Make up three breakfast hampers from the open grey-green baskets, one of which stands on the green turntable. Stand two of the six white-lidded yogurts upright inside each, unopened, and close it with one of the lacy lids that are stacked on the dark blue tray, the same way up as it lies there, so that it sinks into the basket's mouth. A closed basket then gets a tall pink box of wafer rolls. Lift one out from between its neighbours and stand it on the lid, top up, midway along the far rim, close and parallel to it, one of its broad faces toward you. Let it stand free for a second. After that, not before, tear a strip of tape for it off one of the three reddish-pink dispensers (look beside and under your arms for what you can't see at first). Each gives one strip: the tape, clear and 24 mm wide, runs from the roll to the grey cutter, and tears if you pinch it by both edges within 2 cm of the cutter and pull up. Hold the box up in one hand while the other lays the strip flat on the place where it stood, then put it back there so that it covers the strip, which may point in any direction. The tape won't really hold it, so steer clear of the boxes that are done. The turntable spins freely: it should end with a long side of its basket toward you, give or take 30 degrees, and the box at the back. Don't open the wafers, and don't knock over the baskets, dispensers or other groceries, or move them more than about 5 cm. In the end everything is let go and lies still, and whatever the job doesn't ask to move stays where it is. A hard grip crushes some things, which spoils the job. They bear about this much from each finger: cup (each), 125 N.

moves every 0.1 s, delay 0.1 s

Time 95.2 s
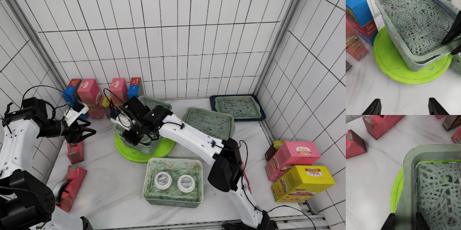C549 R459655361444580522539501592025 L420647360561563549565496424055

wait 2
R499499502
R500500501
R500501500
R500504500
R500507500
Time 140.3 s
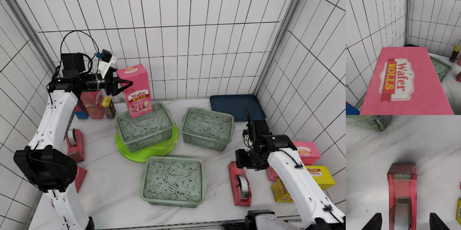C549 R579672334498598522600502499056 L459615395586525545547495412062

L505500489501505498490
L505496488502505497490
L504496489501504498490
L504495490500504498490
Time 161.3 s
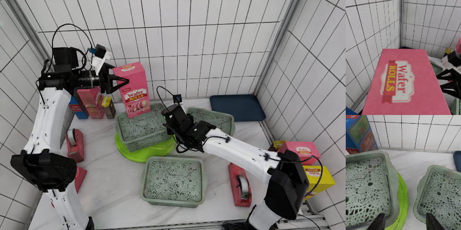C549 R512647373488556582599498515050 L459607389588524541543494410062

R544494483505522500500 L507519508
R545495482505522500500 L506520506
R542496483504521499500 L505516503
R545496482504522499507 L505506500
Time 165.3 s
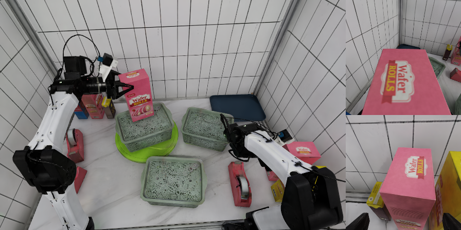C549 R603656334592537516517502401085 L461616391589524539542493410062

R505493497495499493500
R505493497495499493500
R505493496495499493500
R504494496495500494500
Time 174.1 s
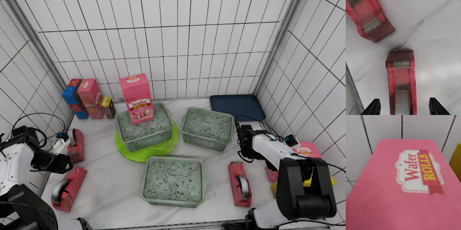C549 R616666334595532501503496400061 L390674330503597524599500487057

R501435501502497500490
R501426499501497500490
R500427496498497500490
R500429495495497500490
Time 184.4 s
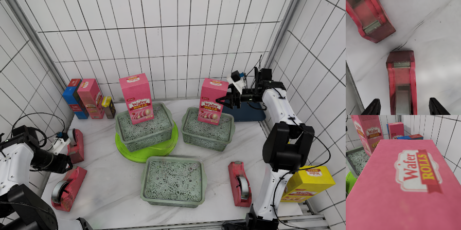C549 R556641403409531527529501596061 L390674330503597524599500487057

R500507497
R501507497500499501532
R501507497499499501532
R500506497499499501521
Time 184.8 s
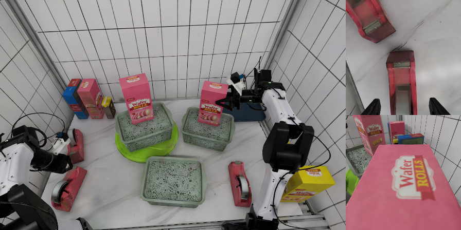C549 R556641403409531527528499596081 L390674330503597524599500487057

R500506497
R500506497
R500506497
R506506495 L500507503500499500500
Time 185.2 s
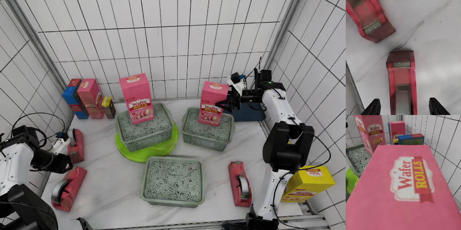C549 R556642403409531527527498596092 L390674330503597524599500487057

R512505494 L500514505500498500500
R519504492 L500523506500497500500
R521500492 L501528504499496499500
R518496491 L501527503499496499500
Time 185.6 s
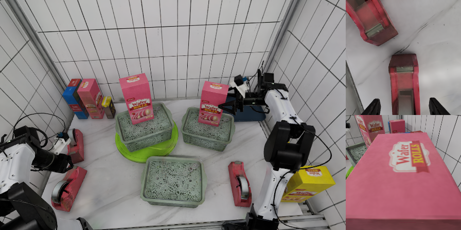C549 R561644401409531526528501596092 L390677332503597525599501488057

R509495492 L500518503500497500500
R506495492 L500515502
R505496493 L501513500
R507496495 L502515498
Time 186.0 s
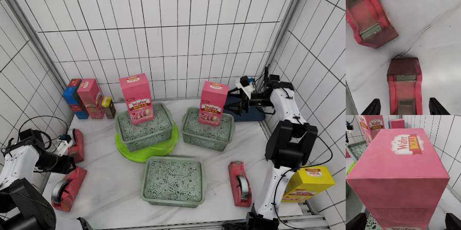C549 R565644400409531526528500596092 L389682333502597526599501489057

R508497494 L502514497
R508496495 L502514497498498499500
R507496494 L502514497498498499500
R506496495 L502514497498498499500
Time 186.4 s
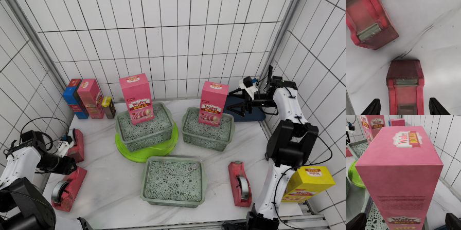C549 R568644399409531526528499596092 L389684333502596527599501489057

R503496496 L503512496497498499500
R500496497 L503509496498498499500
R498496498 L503508496
R499496499 L503508495
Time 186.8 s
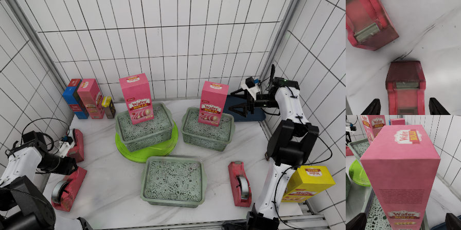C549 R570644398409531526527499596092 L389685334502596527599501489057

R499496499 L503507495497499499500
R499496499 L502505496
R499498499 L501503497
L500502497
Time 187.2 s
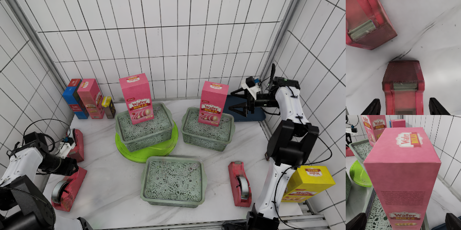C549 R570643398408531526527499596092 L390687333503597526600500490057

L500502497
L500501498
L500501498
L500501498
hold
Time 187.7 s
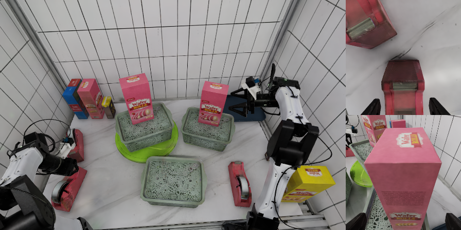C549 R570643398408531526527499596092 L390687333503597525600500490057

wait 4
L500502500
L500504500
L500504500501500500460
L499502502501500501460
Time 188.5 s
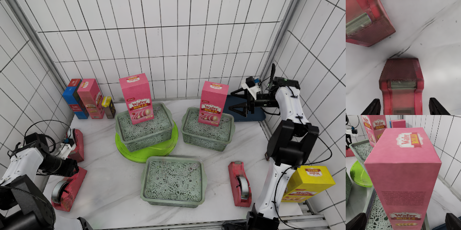C549 R570643398408531526527499596092 L390688332503597523600499491047

L498499504502500501479
L500499503502500500494
L500499503502500500494
L500499503502500500494
L500499503502500500504
L500499503
L500499503
L500499503
L500499503
L500499503
L500499503
L500499503
R494499503 L500495503
R487499505 L500492503
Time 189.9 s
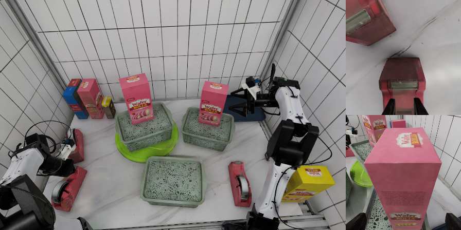C549 R570643398408531526527499596092 L390688332502597523600500491022

R481500507500501500500 L500487503
R475497506 L500484503
R475490506 L500481503
R485487505503502499500 L499481503
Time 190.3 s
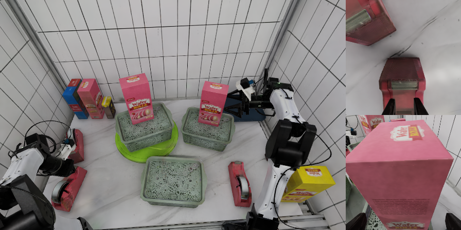C549 R564646400408530525527503596092 L390688332502597523600500491022

R490489505503503499500 L499479504
R491493504501503499500 L499478505
R490494504 L498477505
R488494504 L498477505503500501500
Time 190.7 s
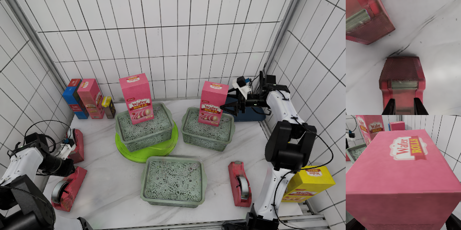C549 R561645401408529526528502596092 L390687331503597522600499491022

R489494503502501498500 L498478505503500501500
R489494502502501497500 L498477506503500501500
R491494502502502497500 L498477506504500501500
R493494501502502497500 L497478507504500502500
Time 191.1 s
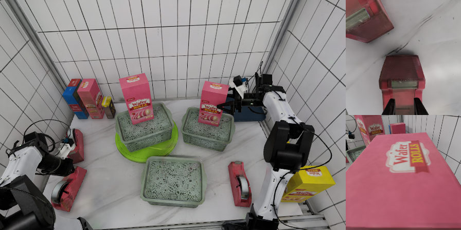C549 R558645402407528526527502596092 L391686331504598521600498491022

R496494500502502497500 L498482505504500502500
R498494500502502497500 L500486502
R499495499502502496500 L500488501
R499495499501502496500 L500489500
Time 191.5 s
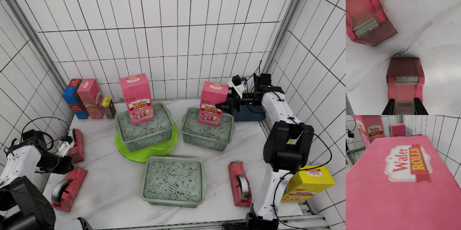C549 R557645402407527526528502596092 L390683332503597523600500491022

R498495498501502496500 L500490501
R498495498501501497500 L500492501
R498497499 L500496500
hold
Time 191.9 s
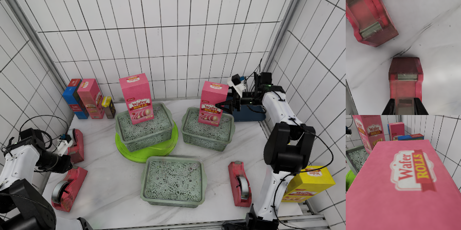C549 R556643402408529527529500596092 L390681333501597525600501491022

R501503501
R501502501
hold
hold
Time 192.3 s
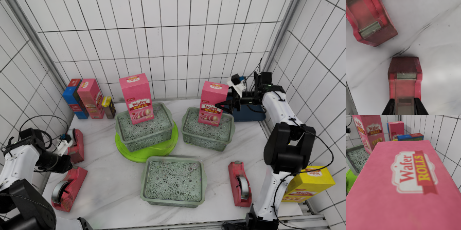C549 R556643402409530528529500596092 L390681333502597525600500491022

R500501500500500501460
R500501500500500501460
R500501500500500500479
R500501500500500500492
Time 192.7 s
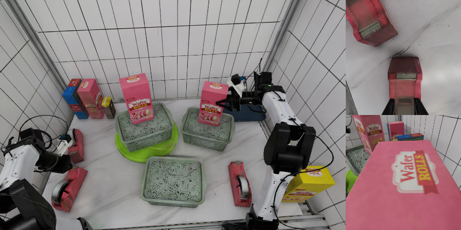C549 R556643402409530528529500596061 L390681333502597525600500491022

R500501500500500500492
R500501500500500500492
R500490500 L506489502501501500500
R501479500 L511476502502501499500
R501461500 L529465505506502499500
R501448501 L545460506509503498500
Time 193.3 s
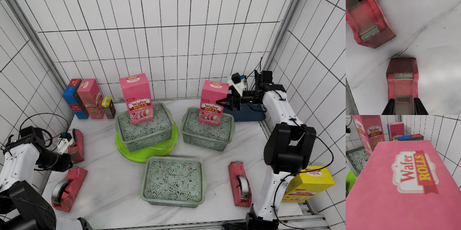C549 R556639402409530528529499596061 L392677334502596526599501490022

R505460504498503501490 L552468504508503496500
R509479506495507502490 L548475503507501495500
R512493509492510502490 L541482504506499496500
R511496509494509501490 L525489503503498497500
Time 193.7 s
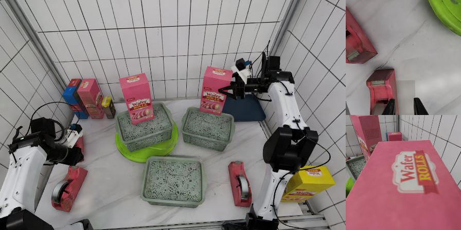C549 R557626403410529531531496595061 L408666337505593537598501482022

R517492514498510500490 L525489504504498497500
R523492519500512500490 L527488506504498498500
R529493524501515500490 L535483508506499498500
R524494520502512500490 L524485508506498500500
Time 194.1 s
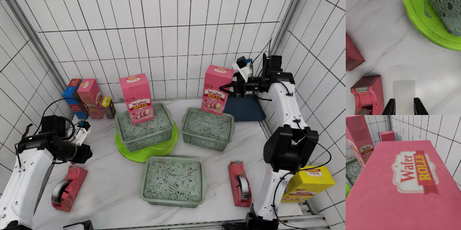C549 R560626407412531537539501592061 L419663338510591540598498480022

R522496520502511500490 L521485510507497500500
R521494520502511499490 L522486513508496500500
R523496522502511499490 L531484515509498500500
R521498518502510499490 L522485514508497501500
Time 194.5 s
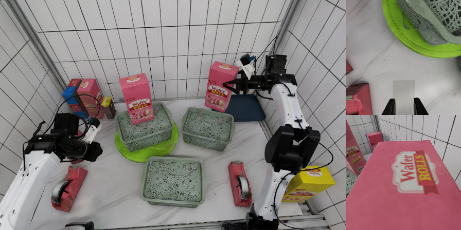C549 R565626412416531545548502588061 L430659339513589544597497477022

R518499517502508500490 L520484517508496501500
R516501516502507500490 L523485519509496501500
R515503515501506500490 L531485521509497500500
R514505513500505500490 L523490519507497500500
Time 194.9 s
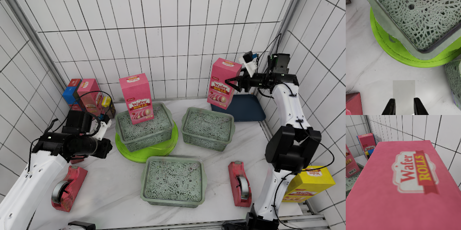C549 R568624414419530551554500584061 L440655342516586549596497474022

R512506511500504500490 L522492522507496500500
R510505509500503500490 L524492523507496501500
R509504508501503499490 L534490525508498501500
R509504508 L525492522507498501500
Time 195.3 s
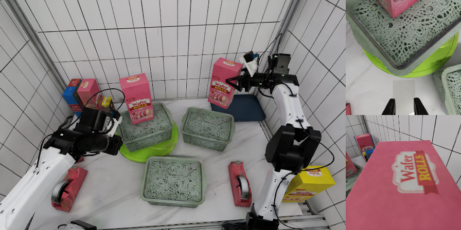C549 R569625415420530552555501583061 L450653345519584552596497471022

R509504508 L524493524508496500500
R507504507 L526493525508496500500
R505502505 L534491527509497500500
R502499502 L527493524508498500500
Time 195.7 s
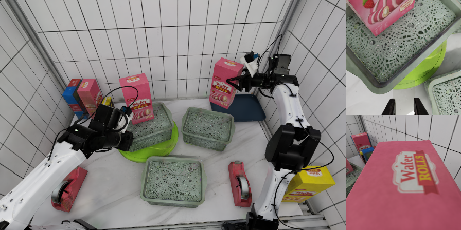C549 R571627417422531554557501582061 L461651349521581555595497468022

R500496500 L526493524508497500500
R499495499 L529493526508497500500
R500496499 L536492529508498499500
R499496499 L528495524507498499500
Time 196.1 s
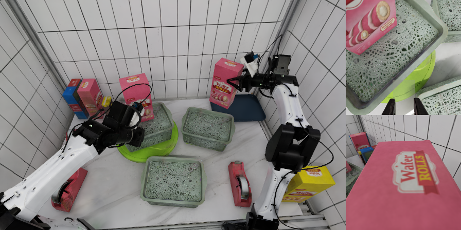C549 R572627418422531554557501582061 L469650353522579557594497467022

R499496499 L527497524507497500500
R500497499 L530496525508498500500
R500498499 L538495529509499499500
R499498499 L530498524507499499500
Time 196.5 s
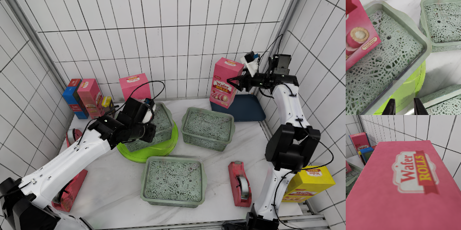C549 R572626418422531554557500582061 L481649358525576559593497464022

L528499524507498499500
L531499526508498499500
L539498530509499498500
L531501525508499499500
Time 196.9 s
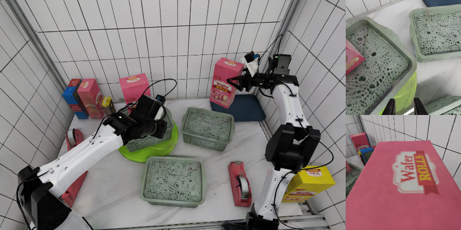C549 R572626418422531554557500582061 L491649363529574561592497461022

L530503524507499499500
L531503526508499499500
L539502530509500498500
L531504525508499498500
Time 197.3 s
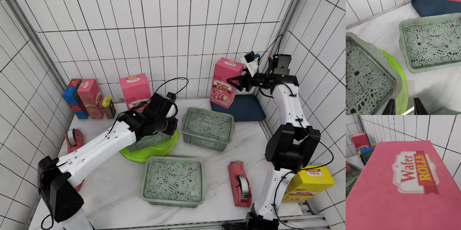C549 R572626418422531554557500582061 L502650368532571563591497458022

L531507524508500499500
L532507526509500498500
L539507531510501497500
L531508525508501499500
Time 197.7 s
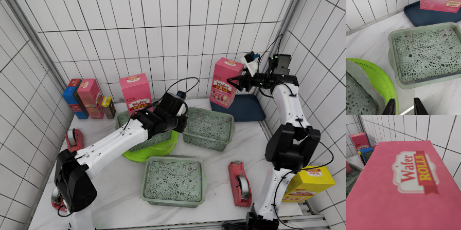C549 R572626418422531554557500582061 L512652373536567565589496455022

L530512525508502499500
L532512526509502499500
L539514529511503497500
L531513524509503498500
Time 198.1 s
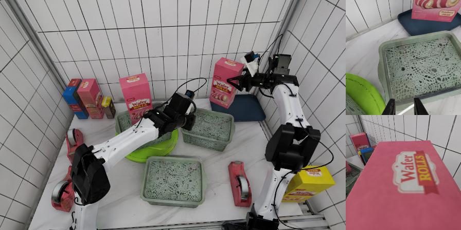C549 R572626418422531554557500582061 L521655380539564567588496453022

L530517523509504498500
L532516525509504497500
L539516529510505495500
L531515523509504497500
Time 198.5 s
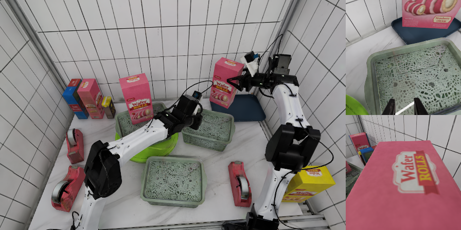C549 R572626418422531554557500582061 L529660386543559568586496449022

L531521521508505498500
L533521521508505497500
L537519525510506495500
L534526522509505496500
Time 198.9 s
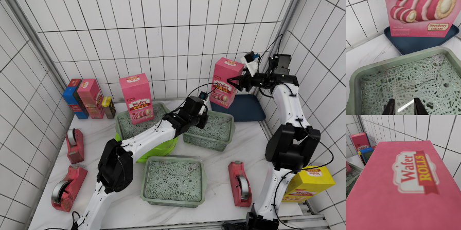C549 R572626418422531554557500582061 L538666392548554569583496445022

L528528518507504498500
L523525515507504498500
L520518513506503498500
L514516510506502498500
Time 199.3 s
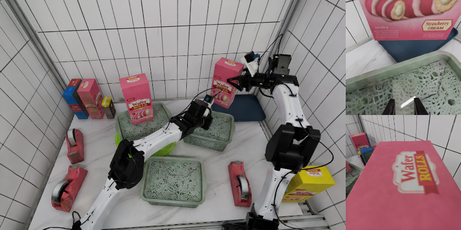C549 R572626418422531554557500582061 L545674396552551569581496441022

L510515509505501498500
L507517507505501499500
L505521506504500500500
L504527505
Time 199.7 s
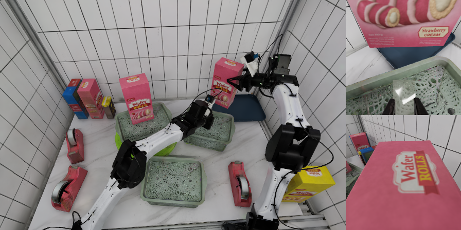C549 R572626418422531554557500582061 L547673398555547569580496440022

L503532504
L503534504
L502531504
L502528504
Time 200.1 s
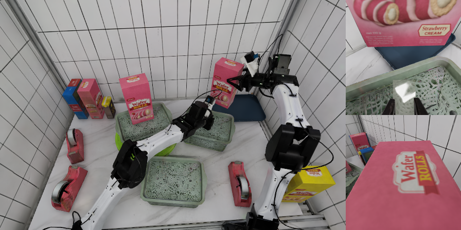C549 R572626418422531554557500582061 L548675398555546570580495440022

L502525503
L502523503
L501523503
L501524503501500503500
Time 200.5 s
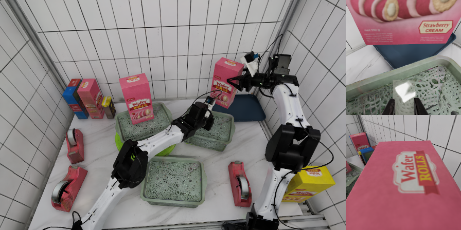C549 R572626418422531554557500582061 L548676399555546570580495440022

L501522502
L500516501
L500505501
L500495501
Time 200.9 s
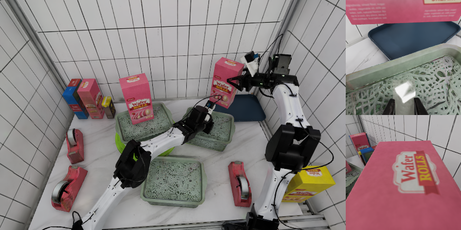C549 R572626417422531554557500582061 L548683399554548569579497439022

L500494501
L499495501
L499495501
L499495501
L499495501
L500496501
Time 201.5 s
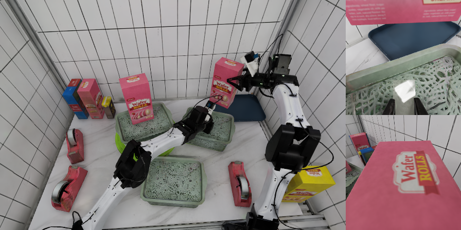C549 R572626417422531554557500582061 L548683399554547569579498439022

L500495501
L500496501
L500496501
L500496501
L500496501
L500496501
L500496501
L500497500
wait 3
L499499500500500500523
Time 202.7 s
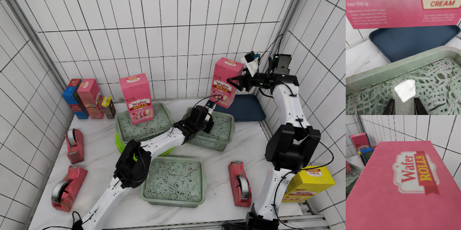C549 R572626417422531554557500582061 L548682399554547570580498439022

L499500500500500500523
L499499500500500500514
L500499499
hold
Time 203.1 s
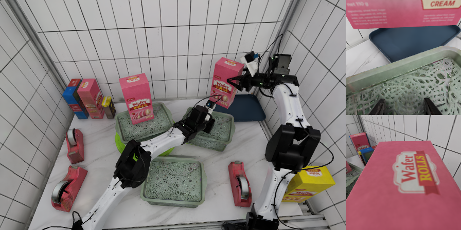C549 R572626417422531554557500582061 L548682399554547570580498439044

hold
L496487496
L493474492
L484465487500499500500
L477454483501498499500
L472450481501497498500
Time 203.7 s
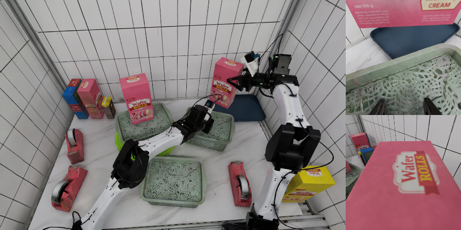C549 R572626417422531554557500582061 L546679397553549569580498440044

L480462487502497498500
L478471487501496498500
L474481485500496500500
L467484482498495501500
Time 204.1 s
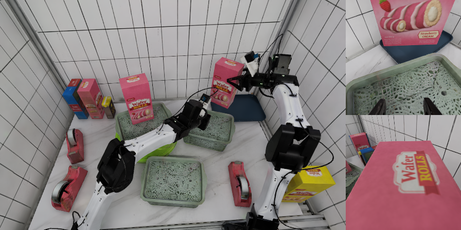C549 R572626417422531554557500582061 L539666391553547571581499441044

L476480488500496499500
L476471487501495497500
L473472485501495498500
L466475481500494499500
